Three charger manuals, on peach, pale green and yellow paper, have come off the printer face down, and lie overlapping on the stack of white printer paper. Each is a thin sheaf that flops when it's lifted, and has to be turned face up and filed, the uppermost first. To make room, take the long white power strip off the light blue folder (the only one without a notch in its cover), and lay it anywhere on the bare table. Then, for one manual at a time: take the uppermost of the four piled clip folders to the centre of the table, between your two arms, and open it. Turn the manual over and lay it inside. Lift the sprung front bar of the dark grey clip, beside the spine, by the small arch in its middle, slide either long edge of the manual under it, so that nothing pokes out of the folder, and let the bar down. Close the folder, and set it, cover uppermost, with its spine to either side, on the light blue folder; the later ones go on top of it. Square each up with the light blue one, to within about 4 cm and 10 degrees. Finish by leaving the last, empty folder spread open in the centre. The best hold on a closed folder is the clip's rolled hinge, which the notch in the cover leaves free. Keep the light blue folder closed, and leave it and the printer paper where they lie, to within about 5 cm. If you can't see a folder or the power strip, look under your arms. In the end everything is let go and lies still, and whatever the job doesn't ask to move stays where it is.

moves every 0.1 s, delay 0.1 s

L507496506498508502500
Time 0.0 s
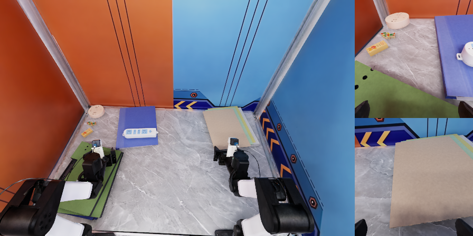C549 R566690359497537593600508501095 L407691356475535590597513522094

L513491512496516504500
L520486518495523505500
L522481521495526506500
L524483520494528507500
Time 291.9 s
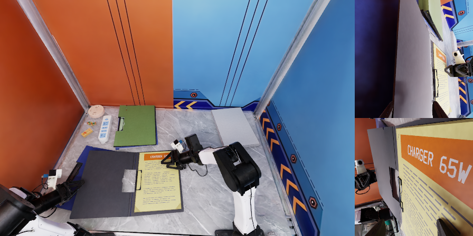C549 R488700340410543490543590504055 L397694315559542569554416505039

R501504498 L499502500
R502504499 L499502500
R502505499 L499502500
R502504499 L499502500
R501504498 L499502500
R501504498 L499502499
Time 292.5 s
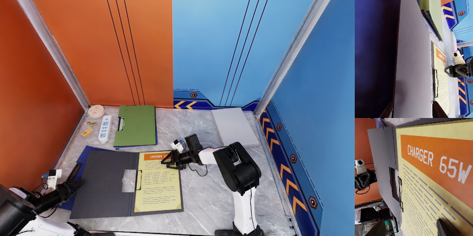C549 R488700340410543490543590504055 L397695315559542569554416505039

R501505498
R502505499
R502504499
R502504499
R501505498 L506487500500500504500
R501505498 L513474501500500508500
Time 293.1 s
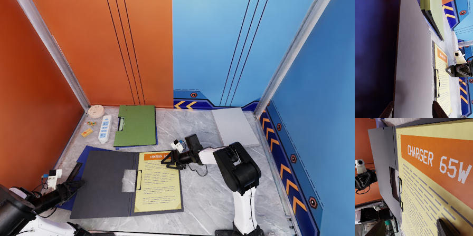C549 R488700340410543490543590504055 L397695314558543569555417505039

R501504498 L514471501500500508500
R502504499 L517467502498500505500
R502504499 L520469501496499500500
R502505499 L519473500495499498500
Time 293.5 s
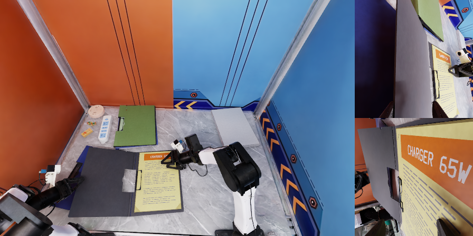C549 R488700340410543490543590504055 L400684315552548570566425502039

R501504498 L522469500496498497500
R501504498 L523467501495498495500
R501504498 L520470502496498495500
R502505499 L521468503497498495507
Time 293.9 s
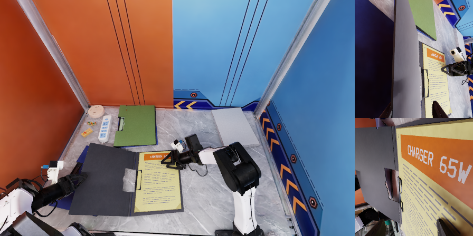C549 R488700340410543490543590504055 L408675315552550570568427502039

R502504499 L523468503497498495507
R502504499 L521472503497498496500
R502481497 L524468504498497496508
R503458497499501499500 L527466506497496496507
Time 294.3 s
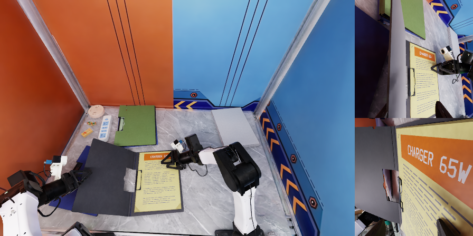C549 R488700340410543490543590504055 L416667315553550569566425503049

R504444495499503501500 L529467507498497497508
R504432496501504504500 L525468509499496498500
R502424498504504508500 L519473511499494498500
R500438499504503508500 L509480512500493498500
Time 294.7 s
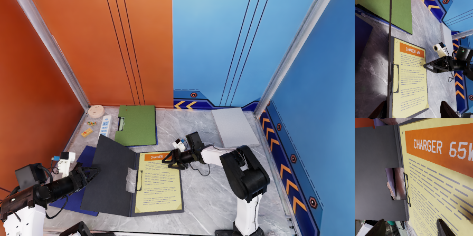C549 R490690338412547492547588498055 L428659314556550566565424502056

R500441498504503508500 L512479513501493499500
R500441496503504508500 L517476514502494500500
R500438496504504509500 L521474514504495501500
R492431496505505510500 L524473516505493501500
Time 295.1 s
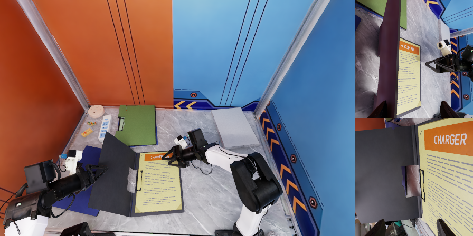C549 R491680336411545496545589494055 L436656313558552563565424504056

R485430495506505510500 L526472518506491501500
R484439496505504509500 L521473519506491500500
R475441495506504509500 L519473522507489499500
R467440497507505509500 L519473524508487498500
